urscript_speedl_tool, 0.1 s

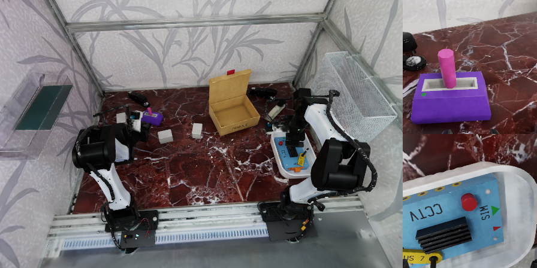R 366 746 498, 9 98 17, 13 -18 97, 90. L -278 800 612, 32 30 90, 94 -1 -33, 29. Camera 872, -1 82 57, 100 2 0

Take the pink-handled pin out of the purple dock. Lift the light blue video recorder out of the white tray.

speedl(in_tool([-0.100, -0.017, 0.046, 0.17, 0.04, -0.12]), a=5) # right
rq_move(8) # right
speedl(in_tool([0.004, 0.005, 0.073, 0.00, 0.00, 0.00]), a=5) # left
rq_move(174) # left
